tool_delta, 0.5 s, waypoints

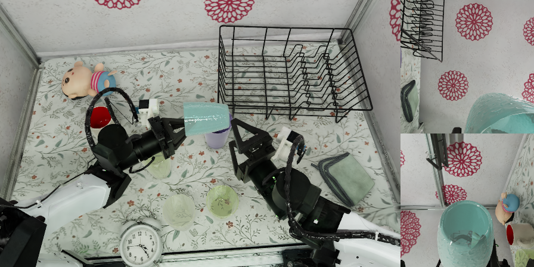R 66 571 294, -51 3 86, 2 100 -2, 93. L -37 607 346, 88 0 48, -1 -100 2, 7. Camera 835, -2 88 47, 100 2 0

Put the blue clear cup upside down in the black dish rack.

R492502562501494500500 L499500500500499500493
